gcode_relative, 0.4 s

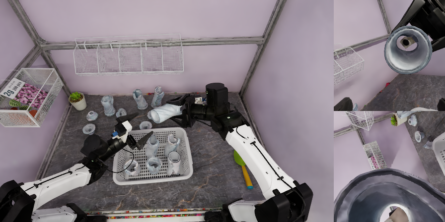R 322 -75 358, 39 87 -30, -41 -13 -90, 58. L 290 36 313, 55 -81 21, -75 -59 -29, 88. Camera -116 -50 876, 64 -1 -77, -3 -100 -1

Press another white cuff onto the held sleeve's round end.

T1 G91 G1 X0.0 Y0.0 Z0.0 A0.0 B0.0 C0.0 S17.1
T2 G91 G1 X34.5 Y27.7 Z-20.4 A13.5 B-0.5 C7.8 S88.8
